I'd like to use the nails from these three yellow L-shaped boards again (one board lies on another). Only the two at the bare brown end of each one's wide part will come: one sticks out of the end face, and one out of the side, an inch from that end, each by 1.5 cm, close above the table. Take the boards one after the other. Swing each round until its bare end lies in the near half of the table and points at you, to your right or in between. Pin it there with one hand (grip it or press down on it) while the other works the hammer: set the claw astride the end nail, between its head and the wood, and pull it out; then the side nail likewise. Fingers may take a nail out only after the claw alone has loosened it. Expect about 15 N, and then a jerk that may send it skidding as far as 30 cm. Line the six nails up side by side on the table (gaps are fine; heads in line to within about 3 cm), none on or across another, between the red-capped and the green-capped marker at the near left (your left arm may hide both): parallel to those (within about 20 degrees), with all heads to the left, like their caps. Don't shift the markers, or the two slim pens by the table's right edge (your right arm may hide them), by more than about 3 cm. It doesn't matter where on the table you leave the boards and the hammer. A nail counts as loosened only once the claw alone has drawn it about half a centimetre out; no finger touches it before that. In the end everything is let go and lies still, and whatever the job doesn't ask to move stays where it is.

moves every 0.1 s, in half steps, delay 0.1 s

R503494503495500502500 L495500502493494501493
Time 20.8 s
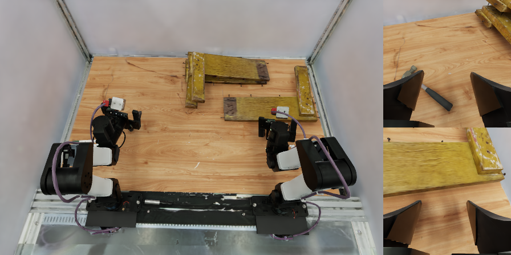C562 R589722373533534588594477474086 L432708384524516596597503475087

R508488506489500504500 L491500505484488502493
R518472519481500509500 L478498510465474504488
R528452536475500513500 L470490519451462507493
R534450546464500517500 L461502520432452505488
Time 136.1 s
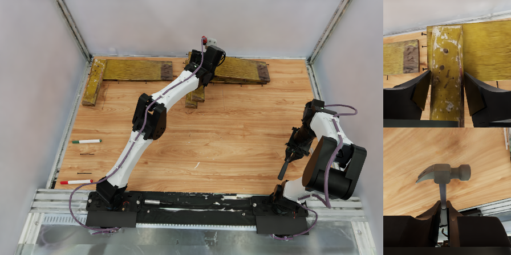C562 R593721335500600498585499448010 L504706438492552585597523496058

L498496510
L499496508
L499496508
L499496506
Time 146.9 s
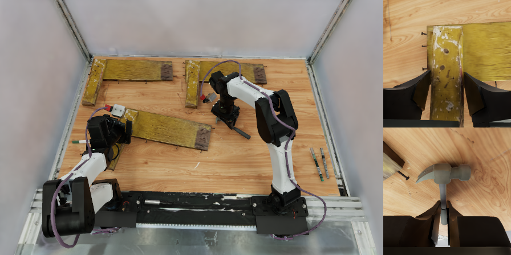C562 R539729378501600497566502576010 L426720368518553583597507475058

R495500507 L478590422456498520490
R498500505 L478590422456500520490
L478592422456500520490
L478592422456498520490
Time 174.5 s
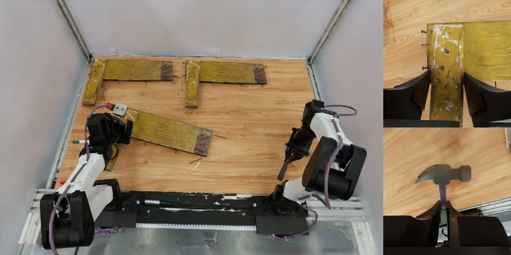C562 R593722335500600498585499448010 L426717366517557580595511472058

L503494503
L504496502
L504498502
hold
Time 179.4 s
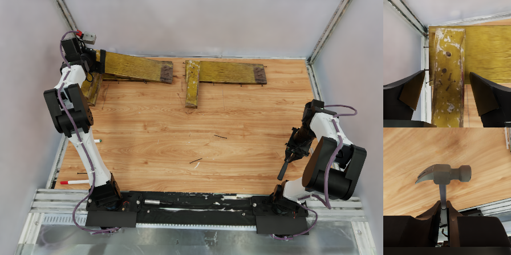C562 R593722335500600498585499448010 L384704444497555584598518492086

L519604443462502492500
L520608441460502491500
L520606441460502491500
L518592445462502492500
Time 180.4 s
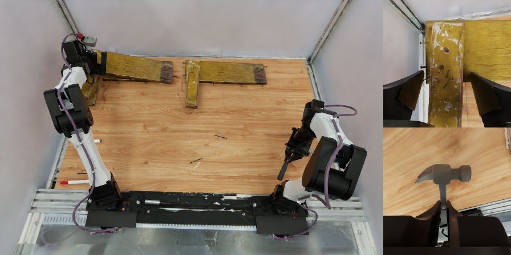C562 R593722335500600498585499448010 L385707440498559581598515491086

L505444410485500495500
L503420414495502496500
L499400423503502497500
L498412436503502497500
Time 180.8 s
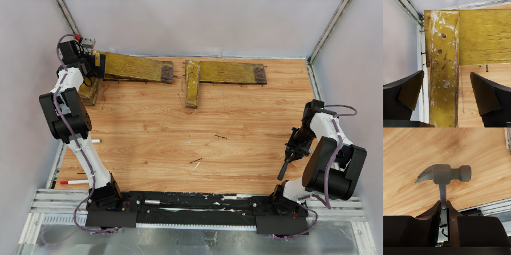C562 R593722335500600498585499448010 L386699432499560580599514491086

L500436445502502496500
L504472456495502496500
L506498461489502495500
L504504467489500495500
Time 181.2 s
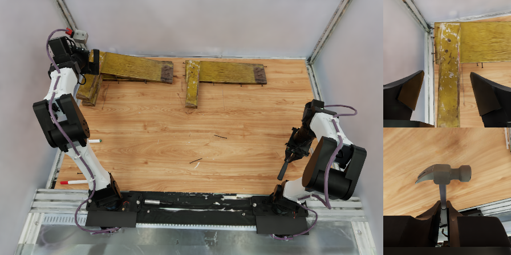C562 R593722335500600498585499448010 L386691429499555583598515491086

L503500469489500495500
L501500468489500495500
L503500469489500495500
L502498470490500498500
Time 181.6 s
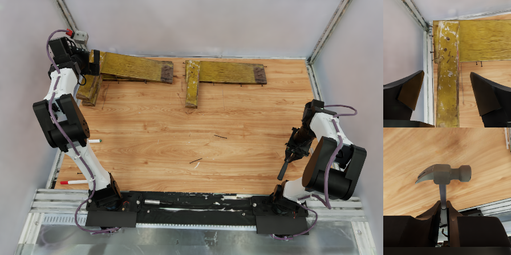C562 R593722335500600498585499447010 L386691428500557583599514491086

L502496477492500499500
L503498484
L502504490
L502508496
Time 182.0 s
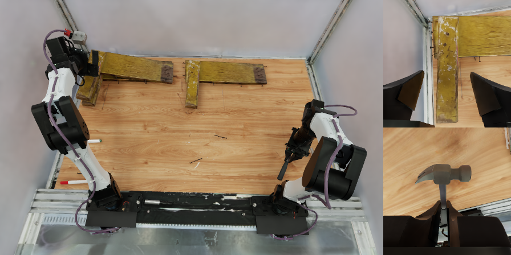C562 R593722335500600498585499447010 L386690425500559581599512491086

L499506502
L498502504
L498500505
L498500505
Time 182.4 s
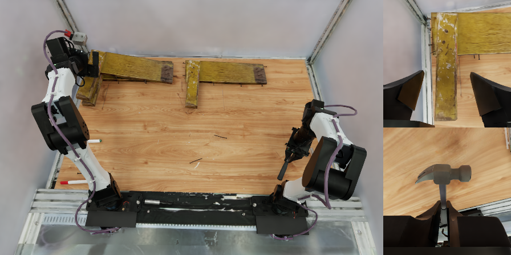C562 R593722335500600498585499447010 L386690424500560580599512490086

L498500505
L498500505
L498500504
L498500504
L498500504
L498500504
L498500504
L498500504
L498500504
L498500504
L517500497500506500495
L533500489496512500495
L579504469489526500492
L619510448483540499495
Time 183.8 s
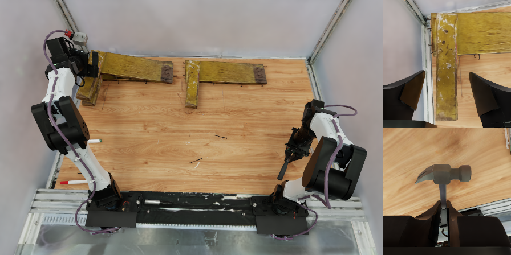C562 R593722335500600498585499447010 L387691424501560580598513488080

L664516426476552500492
L686518412473560501495
L686520405472562503492
L678532400470562504495
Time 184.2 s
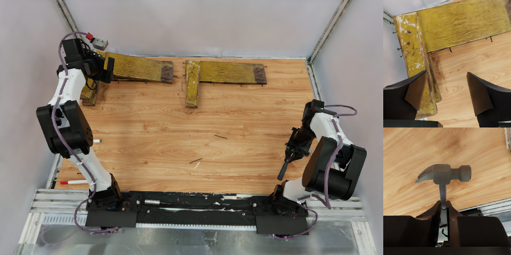C562 R593722335500600498585499447010 L411692417521567572592513462072

L673544397466560507491
L670550394465560509494
L666550392467560511491
L662548390468558514495
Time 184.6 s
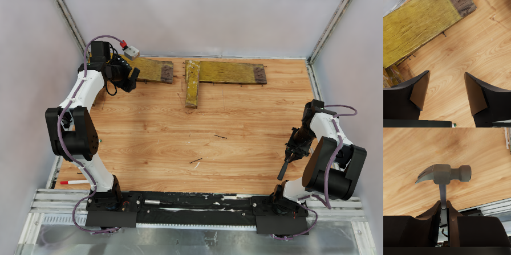C562 R593722335500600498585499447010 L438697407537576554575510434062

L658548391469558515492
L652550390470556519495
L645556396472554523491
L640562402473554527494
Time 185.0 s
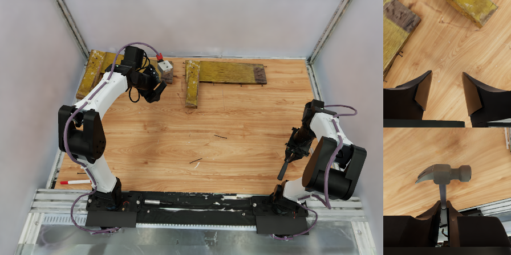C562 R593722335500600498585499447010 L465700395546582533549507413052

L635566409475552531492
L631566412477552531495
L627564410480552535492
L625562411482552536494
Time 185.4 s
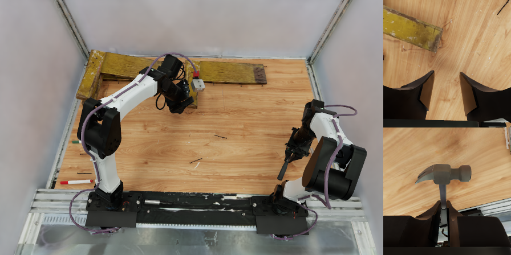C562 R593722335500600498585499447010 L491708384544589513521504402043

L622566412486552537492
L618568412487552538495
L606572414488550541494
L596572416490550542500
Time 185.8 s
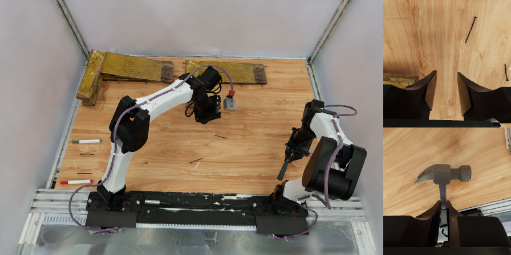C562 R593722335500600498585499447010 L517716375536593500492504400034

L560562428492540538500
L527554440494530534500
L486534459491516529500
L470518474494508524500
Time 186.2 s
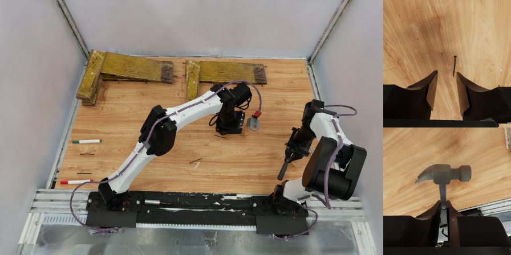C562 R593722335500600498585499447010 L532723367527596494472502404033

L463510484494502519500
L465512485495500517500
L467512485495500517500
L469510486495500515500
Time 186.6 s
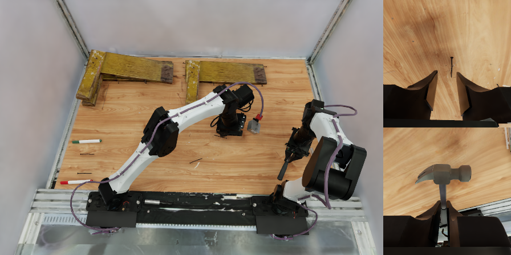C562 R593722335500600498585499447010 L530723366524597494471501404033

L473510488494500515500
L481510489495500511500
L488508492497500507500
L493506495
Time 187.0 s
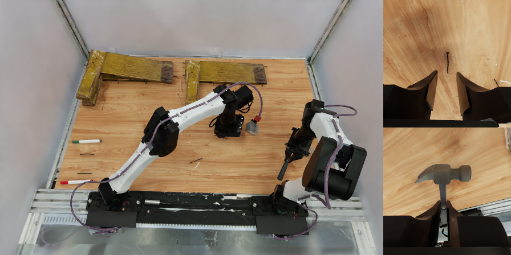C562 R593722335500600498585499447010 L527724365519598492471497404033

L498504499
hold
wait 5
L504506500501498498500
L506510501501496498500
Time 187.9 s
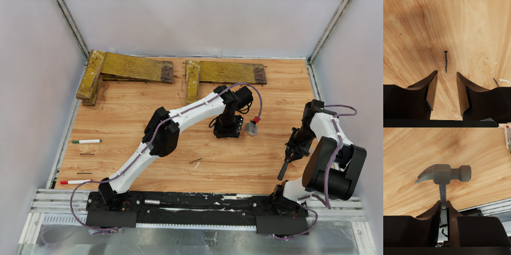C562 R593722335500600498585499447010 L527724365518598491471497404033

L506514501501494498500
L506518501501494498500
L504524500499492497500
L504522502499492497500
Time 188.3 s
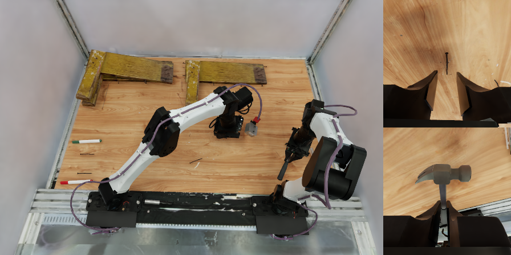C562 R593722335500600498585499447010 L527726365518598492472497404033

L505520502501492498500
L508516501501494498500
L506516501501494498500
L502522501500494500500
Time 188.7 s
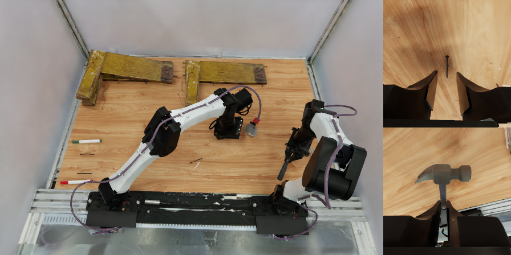C562 R593722335500600498585499447010 L528728365519598492473497404033

L500526500500494500500
L502524501500494500500
L502524501501494498500
L504522502501494498500
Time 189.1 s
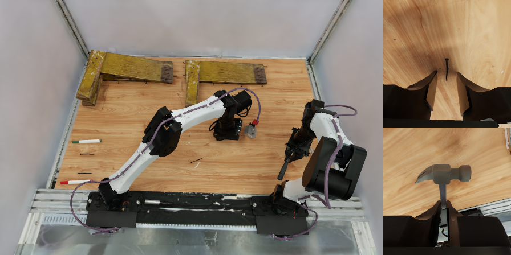C562 R593722335500600498585499447010 L527731365518598492473497404033

L502522501501494498500
L500500500500500500500
hold
L500498500
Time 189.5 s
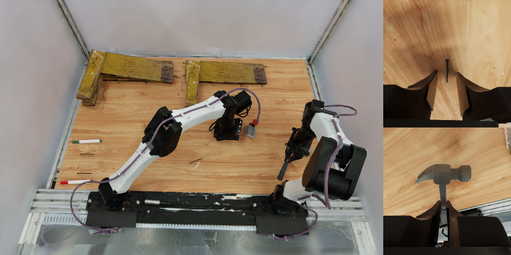C562 R593722335500600498585499447010 L527731365519598492473497404032

hold
L500498500500500500468
L500498500500500500468
L500498500500500500481
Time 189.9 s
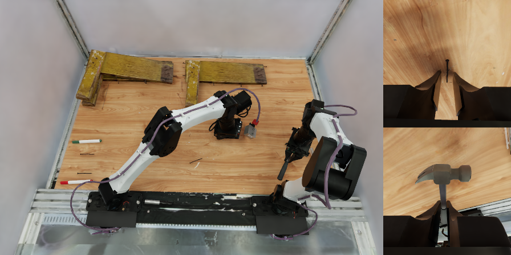C562 R593722335500600498585499447010 L527731365519598493473498404002

hold
hold
hold
hold
hold
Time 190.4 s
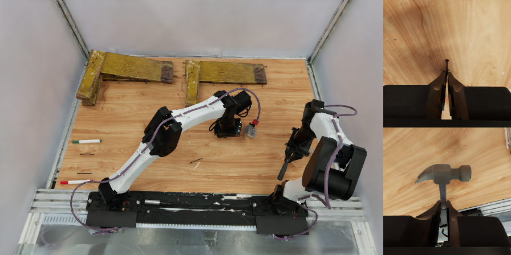C562 R593722335500600498585499447010 L527731365518598492473497404002

hold
hold
L502484501
L502470501
L488446497500490500499
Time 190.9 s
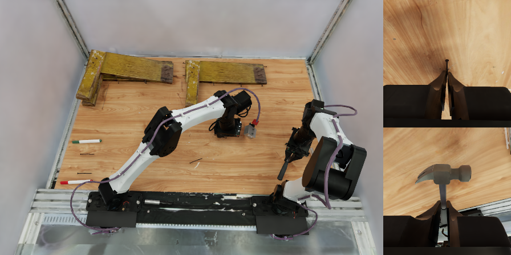C562 R593722335500600498585499447010 L527729365518598492473497404002

L473430492500480500499
L434438482497456501499
L406434476501434498499
L384432475507414494499
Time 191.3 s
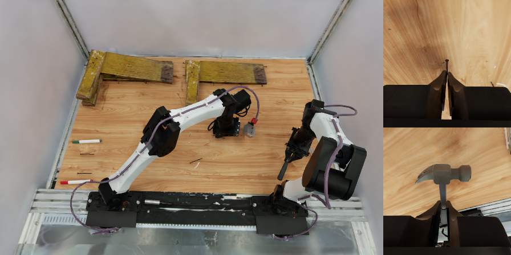C562 R593722335500600498585499447010 L519728360512599489485491402002

L390432491515400487499
L398448498518394484499
L397466496516390488499
L394478492516390489499
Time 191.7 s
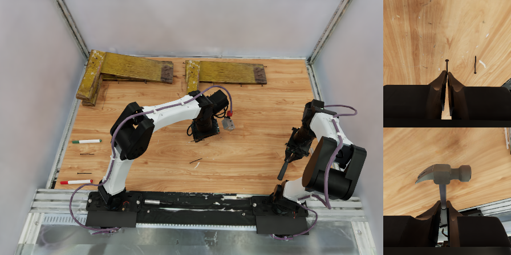C562 R593722335500600498585499447010 L497721355514599499531495405002

L390482491515388491499
L389480490515388491499
L389478490515388491499
L385482488517390492499
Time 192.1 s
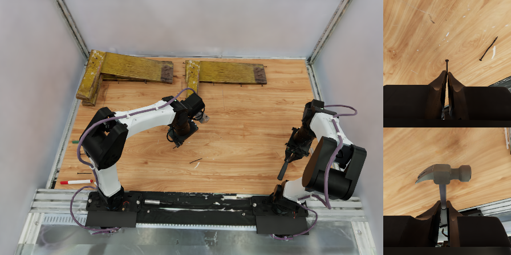C562 R593722335500600498585499447010 L478720349510599507573497432002

L380486484514390493499
L377490482513390495499
L375492482512390497499
L372496478511392500499
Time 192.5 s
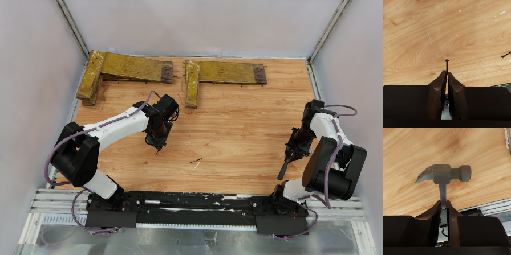C562 R593722335500600498585499447010 L462718345506599515596498471002

L367500469505394502499
L362502465503394503499
L359504462502396505499
L361504458502396505499
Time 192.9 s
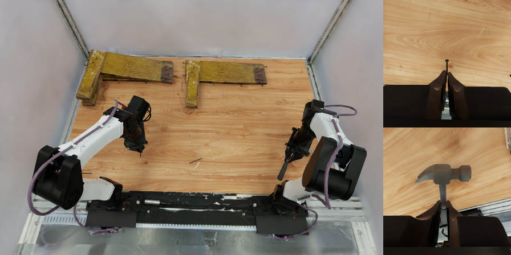C562 R593722335500600498585499447010 L440717342497598518595497531002

L363506454499400506499
L364506453498400505499
L364508451498404505499
L367510450496406505499
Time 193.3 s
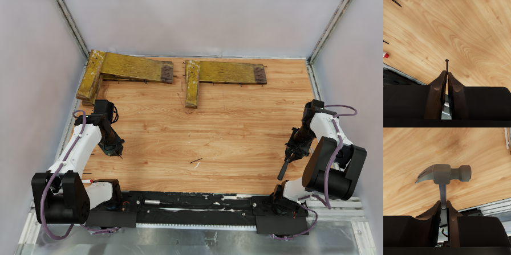C562 R593722335500600498585499447010 L420716337488598514565497576002

L371510450498408505499
L377512452496410505499
L379514457496412505499
L399530471498428505499
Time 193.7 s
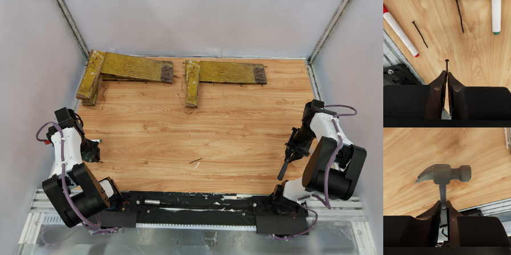C562 R593722335500600498585499447010 L401718329485599503520500598002

L411538489502442510499
L440548502505466513499
L463556505505480513499
L479554502504490511499
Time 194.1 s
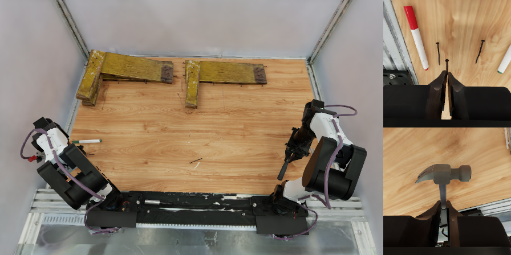C562 R593722335500600498585499447010 L392724328485599499498501600002

L485546500502492510499
L484532502502494510499
L484524502502494510499
L488516497500494509499
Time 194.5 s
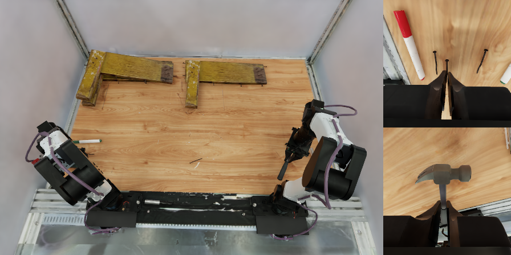C562 R593722335500600498585499447010 L391729329484599500497500600002

L491512496500494509499
L492512492499494506499
L495512491498494505499
L495510491498494505499
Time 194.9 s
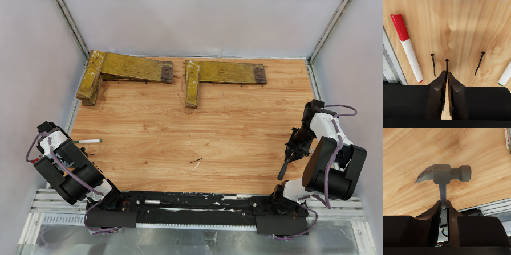C562 R593722335500600498585499447010 L391729329483599501497499600002

L495508491498496505499
L496504494
L496500498
hold
